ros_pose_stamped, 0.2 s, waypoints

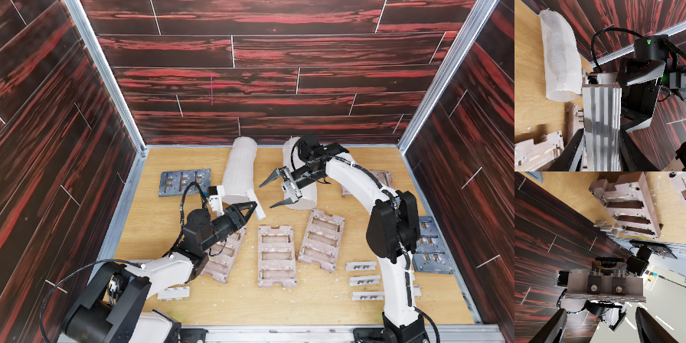R 350 25 210, -30 88 -38, -77 -46 -44, 62. L 320 79 190, 66 -75 -10, -23 -32 92, 28. Camera -111 57 890, 63 0 -78, 0 -100 -1
right_pose: {position: {x: 0.3504, y: 0.0250, z: 0.2096}, orientation: {x: -0.775, y: 0.302, z: 0.357, w: 0.426}}
right_gripper: {position: 0.0621}
left_pose: {position: {x: 0.3199, y: 0.0792, z: 0.1903}, orientation: {x: 0.731, y: 0.120, z: 0.355, w: 0.571}}
left_gripper: {position: 0.0279}

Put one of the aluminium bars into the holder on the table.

right_pose: {position: {x: 0.3471, y: 0.0266, z: 0.2314}, orientation: {x: -0.772, y: 0.294, z: 0.350, w: 0.442}}
right_gripper: {position: 0.0616}
left_pose: {position: {x: 0.3148, y: 0.0727, z: 0.2358}, orientation: {x: 0.681, y: 0.054, z: 0.402, w: 0.609}}
left_gripper: {position: 0.0000}
